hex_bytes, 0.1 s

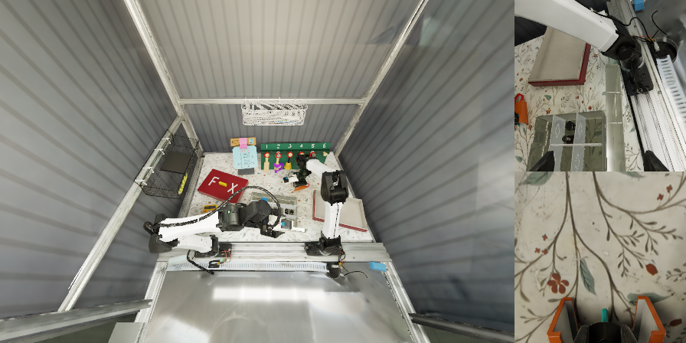R 254 866 545, -18 98 -3, -17 0 98, 20. L 97 625 200, 81 58 8, -14 32 -94, 62. Camera 897, -1 79 61, 100 2 0

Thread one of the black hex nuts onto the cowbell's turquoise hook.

8017FA80A800800800A7C7DD83182284B80784A571
